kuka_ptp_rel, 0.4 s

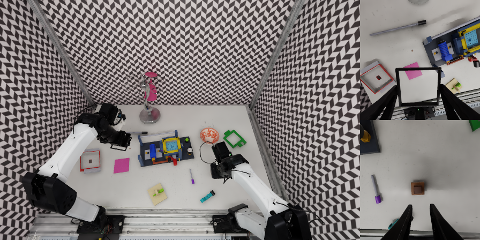R joints 19 65 41 -52 5 15, 209 -248 76, 25 0 -97, 5 -100 2, 36. L joints -12 89 87 -73 1 0, 318 234 192, 24 -8 -97, -22 -98 2, 78. Camera -107 -60 880, 63 0 -77, 0 -100 -1

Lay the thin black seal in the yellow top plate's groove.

R: PTP_REL {A1 -0.29, A2 -0.41, A3 -0.20, A4 0.11, A5 -0.36, A6 -0.37}
R: GRIP(36.7)
L: PTP_REL {A1 -6.34, A2 8.78, A3 8.09, A4 -0.16, A5 -2.34, A6 -9.92}
L: GRIP(67.8)
